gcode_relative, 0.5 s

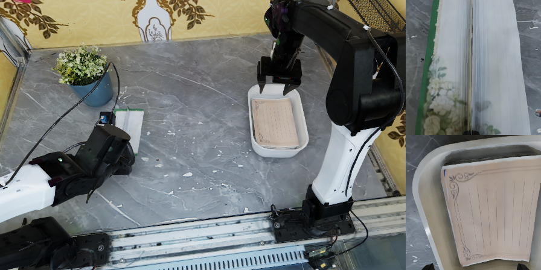R 350 -268 136, -4 1 -100, -23 -97 0, 63. L 226 172 85, 65 -5 -75, -10 -99 -2, 2. Camera -115 -13 702, 51 -6 -86, -12 -99 0

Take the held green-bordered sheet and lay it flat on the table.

T1 G91 G1 X1.1 Y-12.8 Z-0.9 A0.4 B0.0 C0.4 S64.4
T2 G91 G1 X-3.3 Y138.3 Z-8.9 A-0.7 B-0.9 C5.2 S0.0
